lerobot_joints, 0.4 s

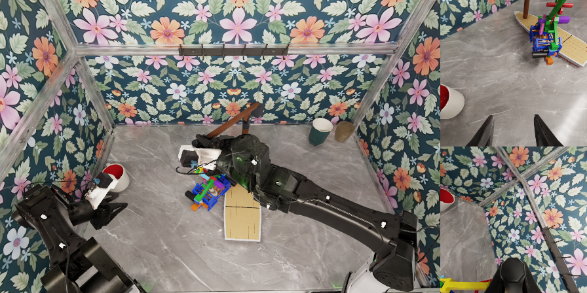R joints 58 96 92 -4 14 -55, 324 120 390, 72 68 -15, 47 -31 83, 18. L joints 48 79 65 -78 56 93, 248 368 208, 58 -58 -58, -71 -70 -1, 45. Camera -107 72 900, 63 -1 -78, -1 -100 0
{"right_j1.pos": 57.7, "right_j2.pos": 95.6, "right_j3.pos": 91.7, "right_j4.pos": -4.3, "right_j5.pos": 13.8, "right_j6.pos": -54.9, "right_grip.pos": 19, "left_j1.pos": 47.8, "left_j2.pos": 79.0, "left_j3.pos": 65.0, "left_j4.pos": -77.9, "left_j5.pos": 55.6, "left_j6.pos": 93.5, "left_grip.pos": 47}

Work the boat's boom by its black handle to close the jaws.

{"right_j1.pos": 52.3, "right_j2.pos": 82.9, "right_j3.pos": 78.4, "right_j4.pos": -4.2, "right_j5.pos": -1.9, "right_j6.pos": -58.6, "right_grip.pos": 5, "left_j1.pos": 47.8, "left_j2.pos": 79.0, "left_j3.pos": 65.0, "left_j4.pos": -77.9, "left_j5.pos": 55.6, "left_j6.pos": 93.5, "left_grip.pos": 48}
